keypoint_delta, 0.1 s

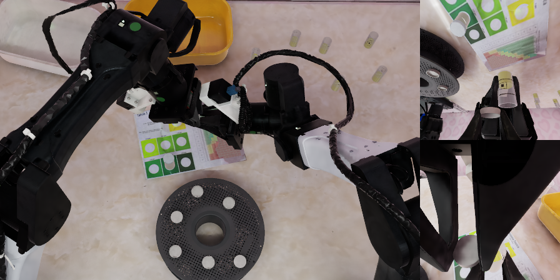R -9 762 364, -93 31 17, 17 0 98, 20. L -12 719 346, 43 90 -9, 19 1 98, 22. Camera 877, 2 92 38, 100 -2 0

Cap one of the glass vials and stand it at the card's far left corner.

R499504494502498513494498475 L496503507499499484508500526
